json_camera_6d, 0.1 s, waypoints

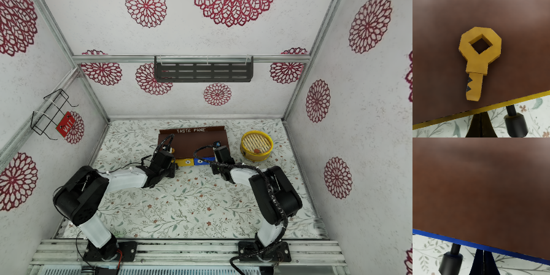R 59 127 976, -18 -4 98, 96 -23 17, 0. L -185 145 969, 11 -5 99, 99 11 -10, 0. Camera 894, -1 -64 -77
{"right": {"position": [0.059, 0.127, 0.976], "rotation": [-0.215, -0.973, -0.079, 0.959, -0.226, 0.170], "gripper": 0.000}, "left": {"position": [-0.185, 0.145, 0.969], "rotation": [0.107, -0.992, -0.063, 0.989, 0.113, -0.099], "gripper": 0.000}}

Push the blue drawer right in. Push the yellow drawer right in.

{"right": {"position": [0.059, 0.128, 0.973], "rotation": [-0.210, -0.974, -0.087, 0.961, -0.221, 0.166], "gripper": 0.000}, "left": {"position": [-0.186, 0.143, 0.966], "rotation": [0.092, -0.993, -0.077, 0.991, 0.099, -0.090], "gripper": 0.000}}
